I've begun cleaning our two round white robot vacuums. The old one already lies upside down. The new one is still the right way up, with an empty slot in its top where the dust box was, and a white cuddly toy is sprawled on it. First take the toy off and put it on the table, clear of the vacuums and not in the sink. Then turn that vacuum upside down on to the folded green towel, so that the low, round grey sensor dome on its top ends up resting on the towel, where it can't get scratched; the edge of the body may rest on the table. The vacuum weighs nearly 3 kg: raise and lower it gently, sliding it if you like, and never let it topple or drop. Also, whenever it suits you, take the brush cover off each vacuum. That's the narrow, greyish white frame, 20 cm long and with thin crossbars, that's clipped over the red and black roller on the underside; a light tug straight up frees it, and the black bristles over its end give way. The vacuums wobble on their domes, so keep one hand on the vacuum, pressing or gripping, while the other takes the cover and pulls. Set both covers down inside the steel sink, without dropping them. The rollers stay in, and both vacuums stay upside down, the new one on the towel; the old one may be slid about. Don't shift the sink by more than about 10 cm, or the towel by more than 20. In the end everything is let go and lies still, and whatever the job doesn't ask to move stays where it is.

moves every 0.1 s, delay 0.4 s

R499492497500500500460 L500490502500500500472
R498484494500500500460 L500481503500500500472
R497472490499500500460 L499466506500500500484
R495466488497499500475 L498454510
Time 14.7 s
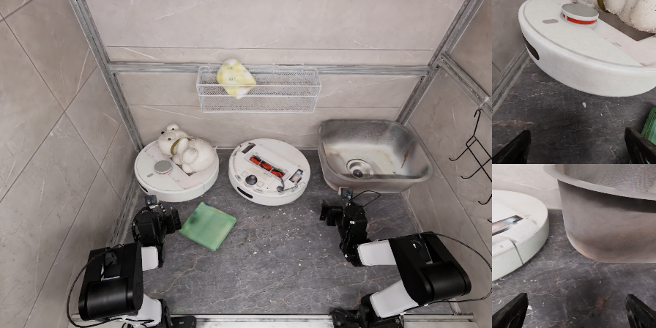C549 R588706384504536593600496498094 L425713374485547587598492521094

R495467488493498500485 L499453513500501500500
R496471489489497500500 L501460512497503500500
R496479489483495500500 L503469516494506500500
R495485488479493500500 L505472520493510501500
R495490488477492500500 L508476527493515502500
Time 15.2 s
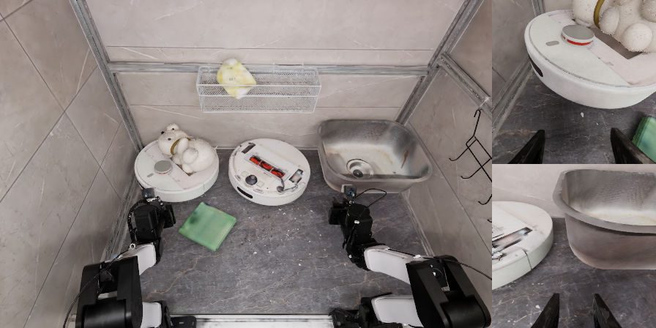C549 R586693381501533594600497500030 L424700378485544589598492520066

R496493487477491500500 L510483532492518502500
R496495486477490499500 L511491534490520502500
R495493487477489499500 L511492535491522502500
R494493488478489499500 L512490536492523503500
R495495488479490500500 L512489535492524503500
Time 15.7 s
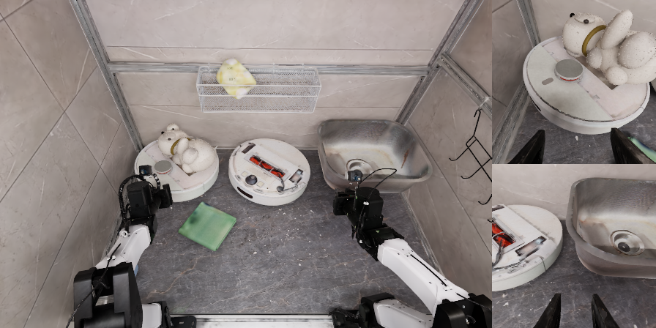C549 R584681380494547588600499507030 L426686389494546588599494510066

R496501487484492500500 L513489535492524503500
R498505488489495499500 L513490534492524502500
R498506490493496499500 L513492533492524502500
R499502494496498499500 L513494529491523502500
R499499497 L511499516492518501500
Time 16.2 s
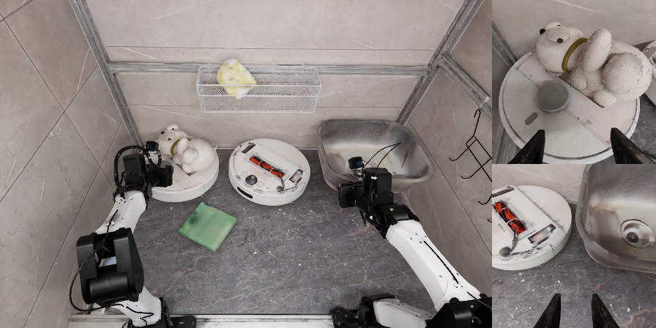C549 R583675379485564575599503517030 L428680406513554583599497486066

R500497499 L511500511493516500500
R500496500 L511502508493515500500
R500495501 L509499513494514500500
R500497501 L508500511494513500500
L507503503494510499500
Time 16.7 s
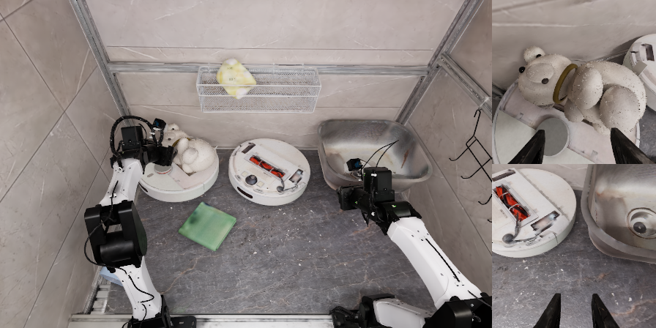C549 R583678376484569571598503519030 L431675419529559576594500465066

L507504500495509498500
L507504500495508498500
L506502504496507498500
L505501504497507499500
L506502503496507499500
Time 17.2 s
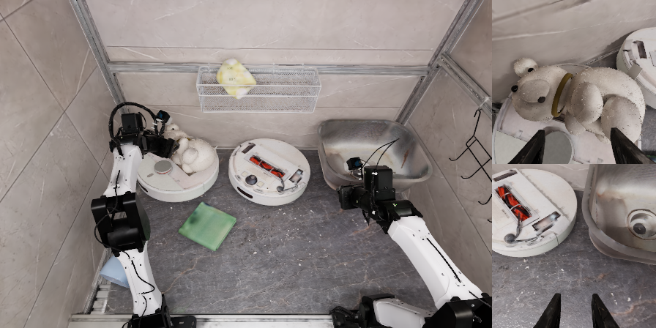C549 R582677376484569571598503520030 L432674425536562570589500454066

L506502503496507499500
L506503501496506498500
L507506497496505498500
L507507494496504497500
L506505496497504497500
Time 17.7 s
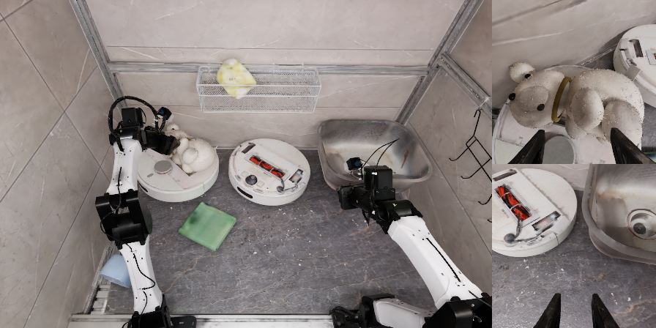C549 R582677376484569571598503520030 L432672429539563567586501450066

L505504497498503498500
L505503498499503498500
L504503498499503498500
L502503499
L502503499
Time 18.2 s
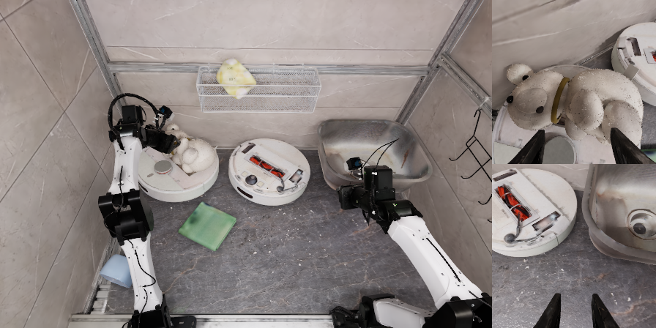C549 R582677376484569571598503520030 L433672429541564565585499448066

hold
hold
L499498500
L499498500
L499498500
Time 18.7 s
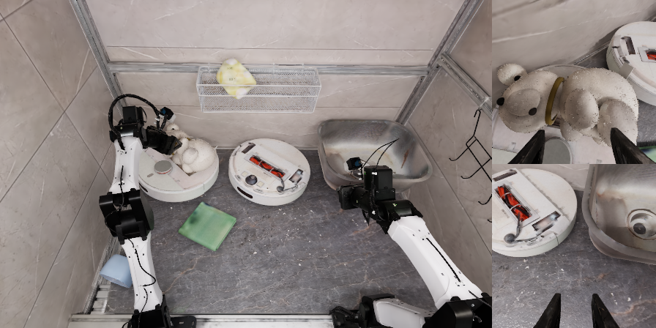C549 R582677376484569571598503520030 L434674428544565563584496446066

L499498500
L499498500
L499498500
L499498500
hold
L501502503
L504505506500498501500
L507510510
L509515514500497501500
L511521517500496500500
L514527519499496500500
L512527518498496500500
L509524517499496501500
L504517512499497501460
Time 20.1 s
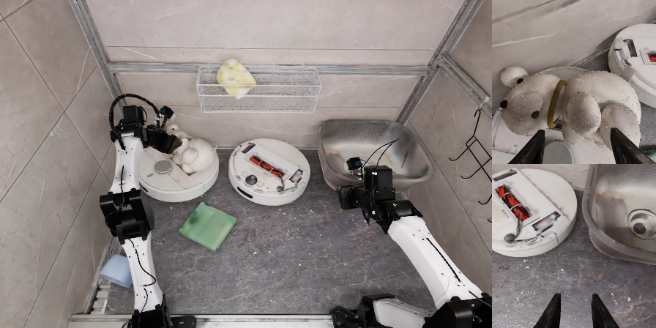C549 R582677376484569571598503520030 L435674430543563565584498447066

L502512508500497501460
L501509506499497501460
L500509505499498501471
L501509504499498501478
L501509504499498501478
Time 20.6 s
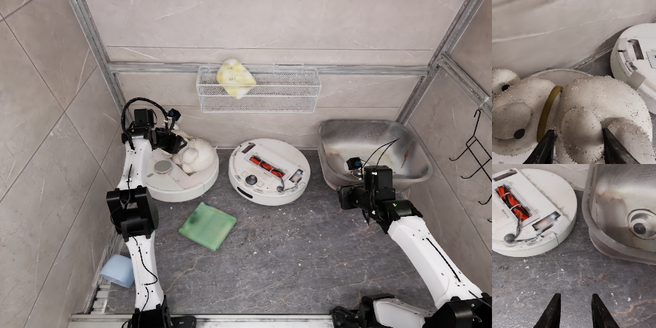C549 R582677376484569571598503520030 L439679434542564565585497448028

L501509503499498501478
L499502500
L497495496
L494484491
L492474486499500500490
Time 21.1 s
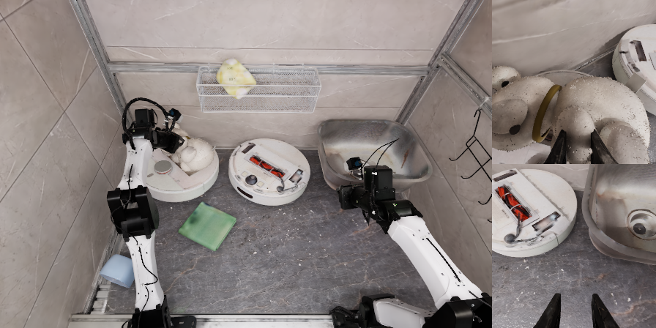C549 R582677376484569571598503520030 L439679435541563566586498449023

L492468485
L494464486
L494467490504501499490
L496475494505502499490
L499482495504502499490
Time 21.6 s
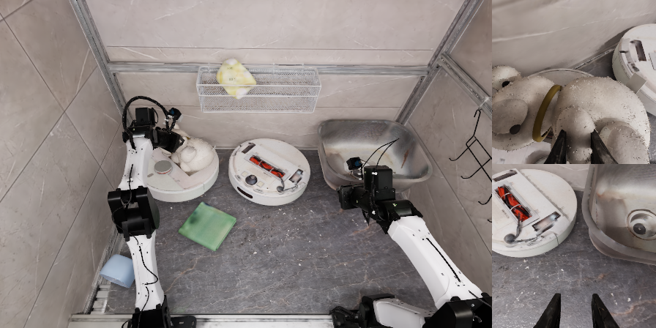C549 R582677376484569571598503520030 L439678433540566564587496450023

L500481495504502499490
L500480496505502499490
L500479496505503499490
L501479496505503500490
L501477497506502500490
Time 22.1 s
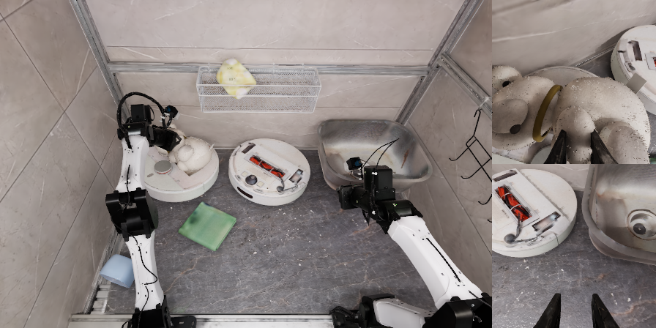C549 R582677376484569571598503520030 L437675432539566564587495451023

L502478498505502500490
L503479498505501500490
L502484499504501500490
L500491500
L500498501
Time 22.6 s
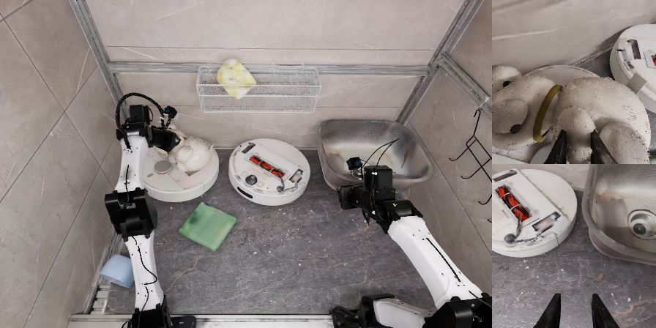C549 R582677376484569571598503520030 L437674431541565564586495450023

L499503502
L499504502
L499504502
L499504502
L499504502
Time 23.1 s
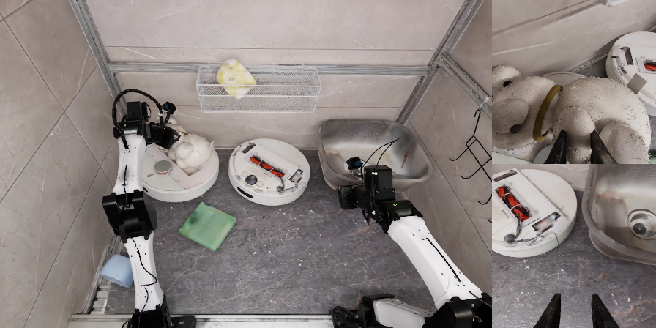C549 R582677376484569571598503520030 L437669430542563566586497449022

L499504502
L499504501
L499504501
L499504501
L505504493
L511503486499501500490
L520500474499502500490
L525486469502503501490
L530477467505504502490
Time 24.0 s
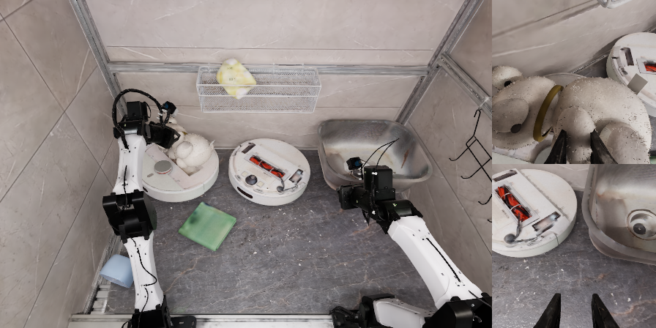C549 R582677376484569571598503520030 L437669430542562566586497449022

L534481461501504501490
L531488464501503501490
L529493467501503501490
L527495467
L527493467501502501490
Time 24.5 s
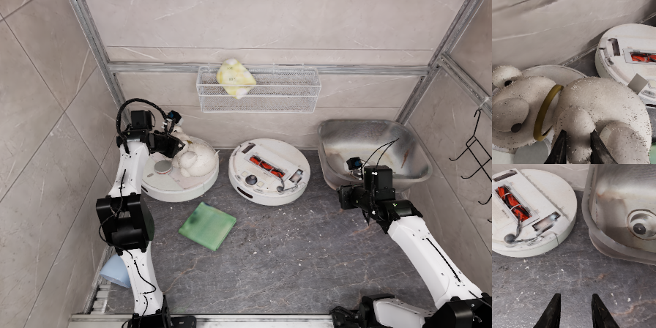C549 R582677376484569571598503520030 L445670418545564563583496445022

L528491467502502500490
L528490467502503500490
L528492467
L528494467501502501490
L527496466500502501490
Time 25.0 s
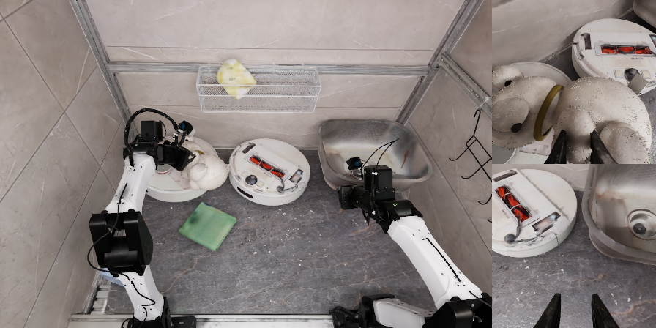C549 R582677376484569571598503520030 L457669403548564560580496440022

L526497466500502501490
L526497467500502501490
L526498467499501501490
L526498467499501501490
L526499467499501501490
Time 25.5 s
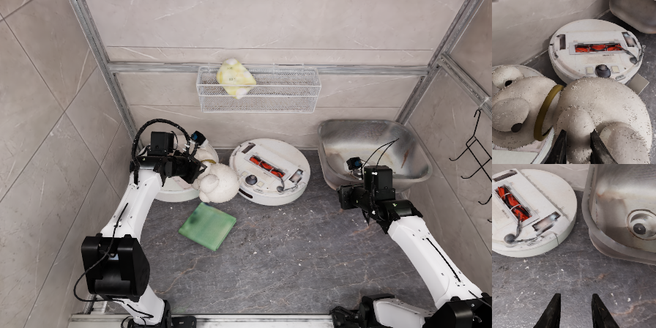C549 R582677376484569571598503520030 L468667389552563557576497435022

L526501467499501501490
L526502468499501501490
L527503469499501501490
L527504471499501501490
L527504473499501501490
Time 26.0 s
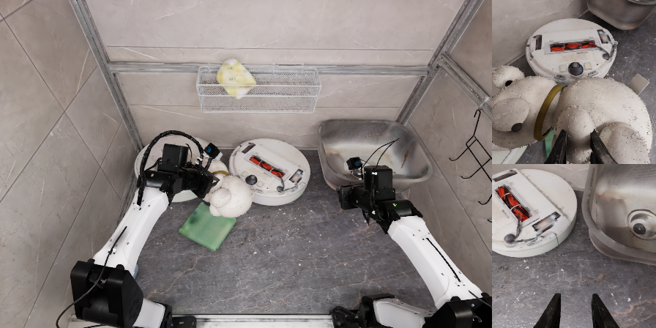C549 R582677376484569571598503520030 L480665375555564554571498430022

L528505474500501501490
L528506476500501501490
L529507477500501501490
L530507479500501500490
L531508481501501500490
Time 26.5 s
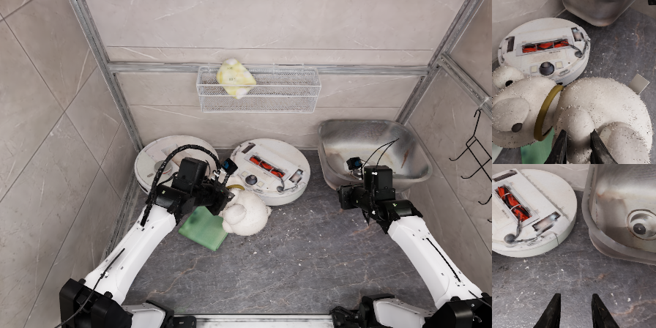C549 R582677376484569571598503520030 L493666361559564549565497424022

L532509483501501500490
L533508485501501500490
L534509488501502500490
L536514491501502501490
L538520494500502502490
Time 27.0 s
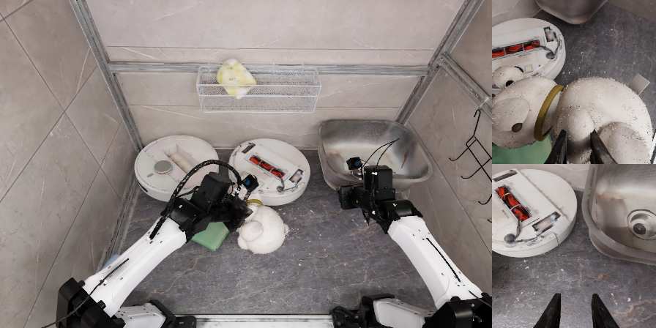C549 R582677376484569571598503520030 L507669349563565542558497418022

L539522495500503502490
L539521496500503501490
L540518497501504500490
L541516498502504500490
L543514498502505499490
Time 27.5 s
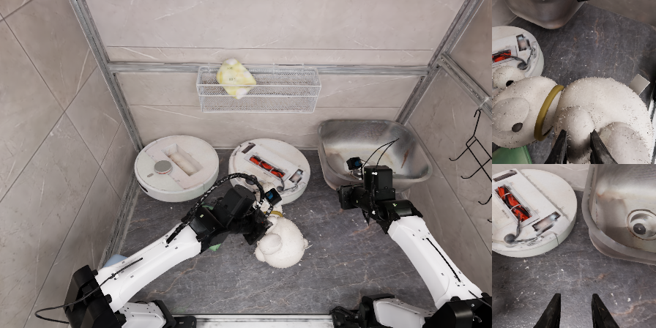C549 R582677376484569571598503520030 L521672341567565536550497413022

L545511499503505498490
L546508499503505497490
L545510498503504497490
L544513497503504498490
L538517498503503498490
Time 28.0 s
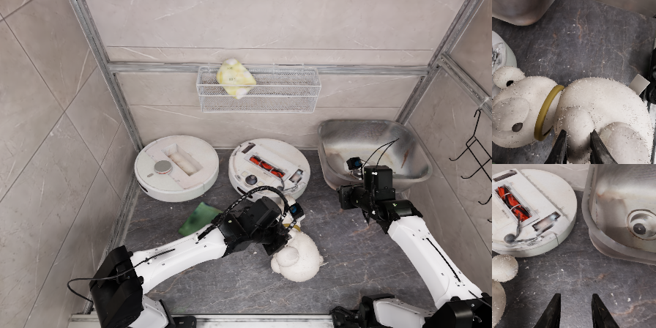C549 R582677376484569571598503520030 L536682337569567528540497409022

L532519500503501498490
L521512503503499498490
L517512505502498498490
L515514505502497499490
L514518503502497500490
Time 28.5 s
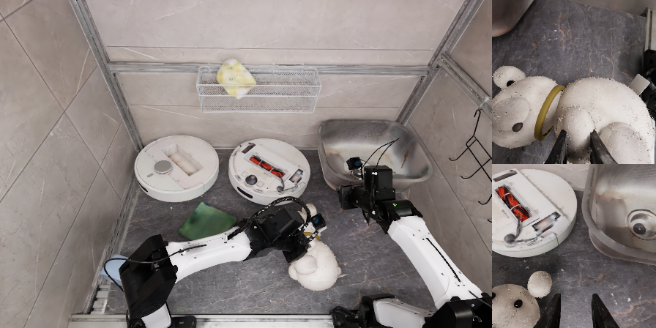C549 R582677376484569571598503520030 L550689333571566522532497405022

L511517502
L508516502
L506515503501497500490
L505518503
L503519502500497502490
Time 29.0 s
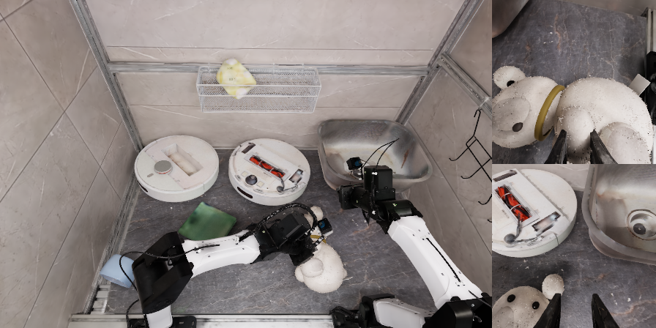C549 R582677376484569571598503520030 L555693333573565522531497405022

L501521501500498502490
L501521501500498502490
L500523500500498503490
L500521500500498503536
L499521499499498504536
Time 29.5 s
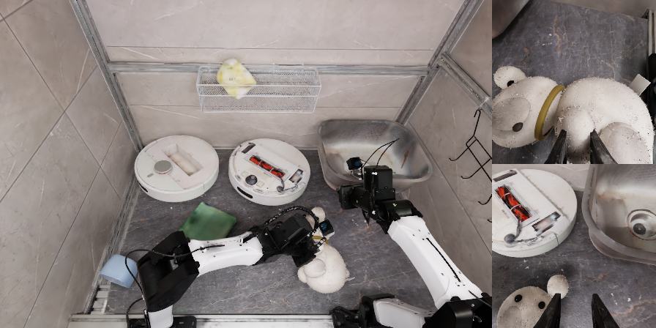C549 R582677376484569571598503520030 L556695334574563523532497405022

L497521499499498505529
L496523498498498506500
L495525497498498507500
L495525497498498507500
L494523497498498506500
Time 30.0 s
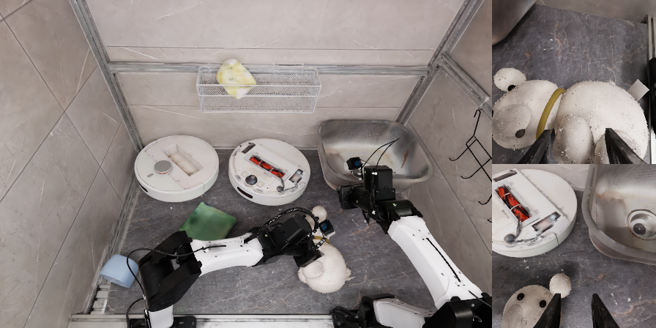C549 R582677376484569571598503520030 L558694334576560524532498405057

L494517499498498505500
L496509500499498503500
L497505501
L498505500
L498505500
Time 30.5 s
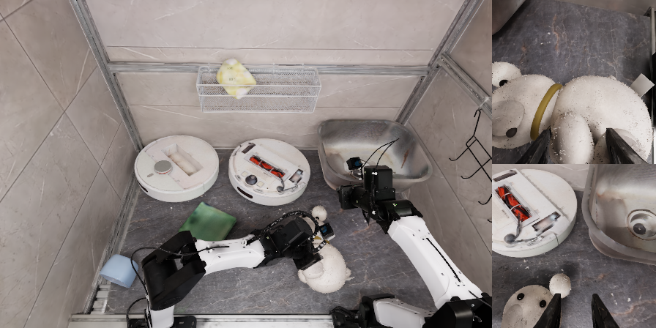C549 R582677376484569571598503520030 L557699333574563524532498405057

L498504499
L498504499
L498503499
L498503499
L498503499
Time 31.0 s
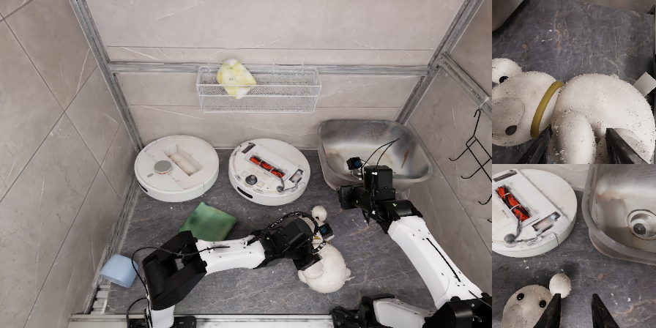C549 R582677376484569571598503520030 L557699334573564525534498406057

L498503499
L499502499
L499502499
L499502500
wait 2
L499492500
L499482501
L499467502
L499454504
L494447514502499496500
L490443522503498493500
L483450532504496491500
L480457538505496489500
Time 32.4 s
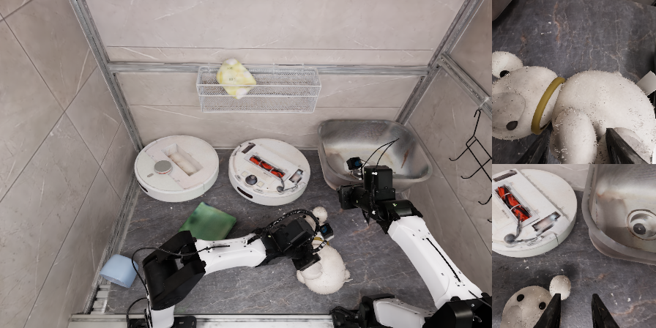C549 R582677376484569571598503520030 L556699333568569523534497406057

L480463538505496488460
L481467537505497488460
L482470535506498489460
L484468535507498488481
L484467536507498487495
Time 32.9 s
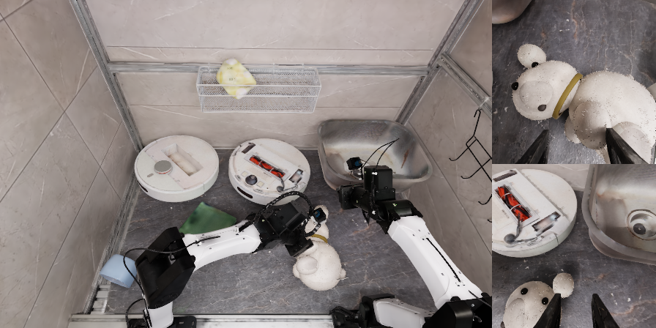C549 R582677376484569571598503520030 L547693345565571528542497409039

L484468537508498487500
L484468538508498487500
L485469538508498488500
L486471539508499488500
L486473540508499489500
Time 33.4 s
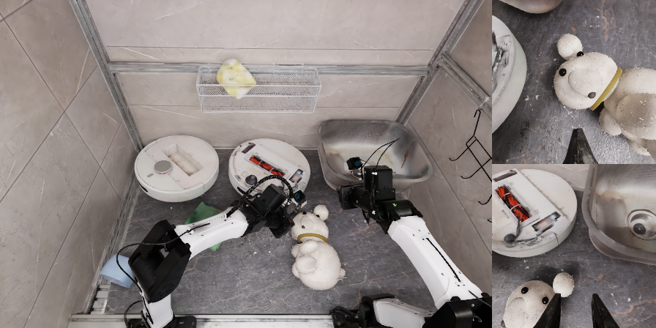C549 R582677376484569571598503520030 L536694359563571532550495413000

L487475541508498489500
L488475543509498489500
R492501506500503501500 L488472544510498489500
R485502513501506502500 L488470546510498489500
R476503522502510503500 L487470547511498490500
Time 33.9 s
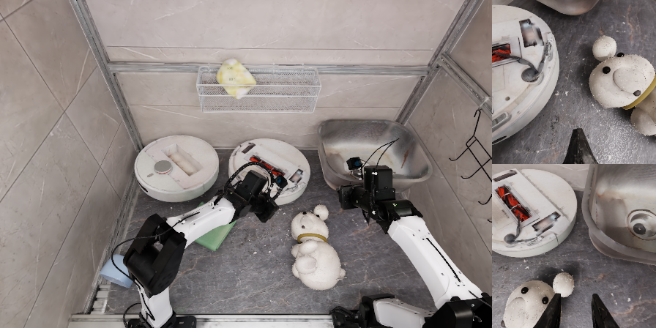C549 R582677376484569571598503520030 L525694372562569537557493418000

R471500528504514503500 L487471546511498490500
R471496532505518504500 L486472545510499491500
R472494534506521504500 L485473545510499491500
R474494534507523505500 L485472546510498491500
R475495533507523505500 L483474544510498491500
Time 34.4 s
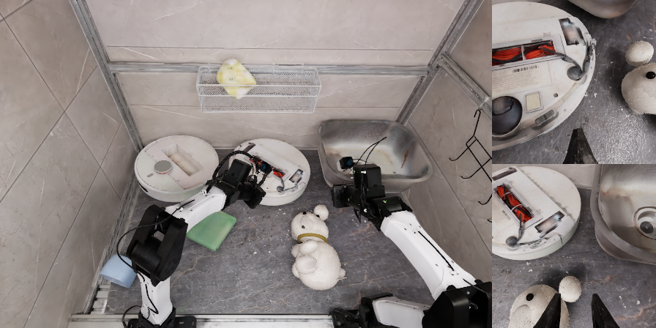C549 R575680381485570570599504516030 L516696387561567543563492423000

R475496532506523505500 L484475544510498492500
R475496532506523505500 L483475544510498492500
R475497531506522504500 L483475546510498493500
R476501528505522504500 L483475546510499493500
R477507526503522503500 L484478546509499494500
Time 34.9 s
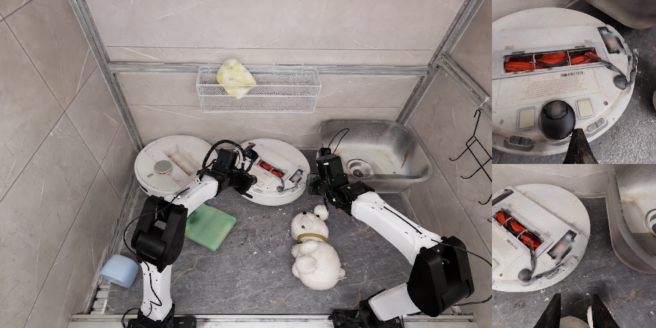C549 R561681393497567574600507497030 L506697402560564548569490428000

R478510525502522502500 L485480544508500494500
R479515523502522502500 L487483544507500495500
R480518521501522502500 L487484544507501495500
R482522519501523501500 L489486544507502495500
R484522518501522501500 L490487542507502496500
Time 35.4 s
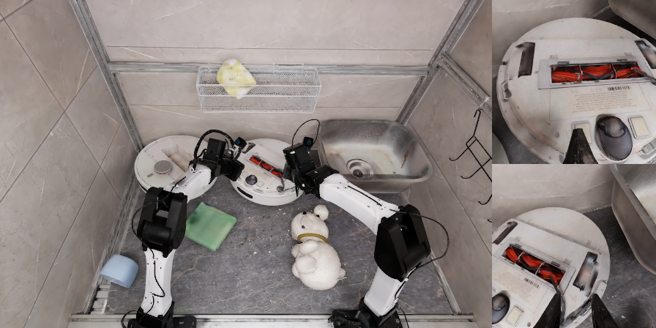C549 R547682407509563577596515477030 L498697419558561554574489433000

R493519509500517499500 L494485530507503496500
R497519504499515498500 L497484522506504496500
R499517503499514497500 L500482517506504496500
R496516506500513497500 L501479519507504496500
R497519502499511496500 L500481518507503497500
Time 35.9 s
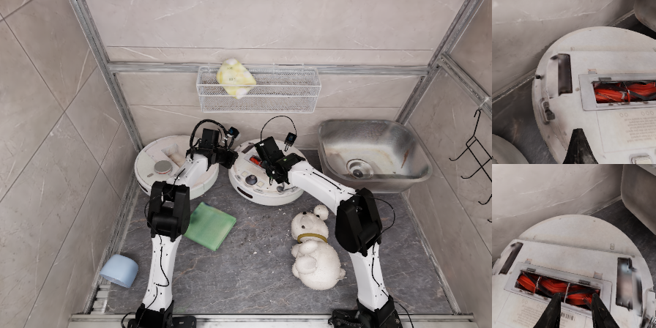C549 R535688418522562576588522457030 L492700435557560556576489436000

R502517496498508495500 L499482513507503497500
R504514496498507495500 L500481509507503497500
R503511497499507496500 L500480507507503497500
R501510500499507496500 L501478507507503496500
R501514498498506495500 L501478508508503496500
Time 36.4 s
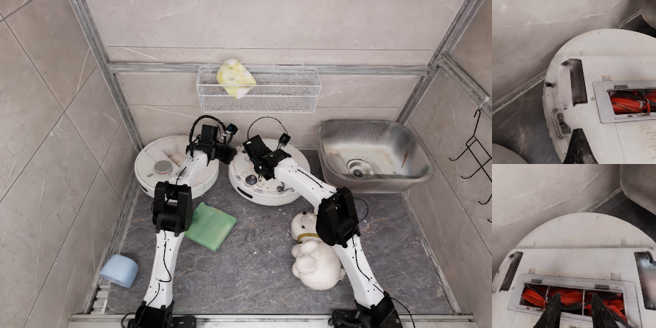C549 R532693422529561573581525447030 L492702440558560556575488435000

R501516497497506494500 L501477508508503496500
R502516495497506494500 L501479508508502497500
R503514495498505494500 L502482507507501498500
R506512492497504493500 L502487505505501499500
R507510492497503493500 L502491503503501499500
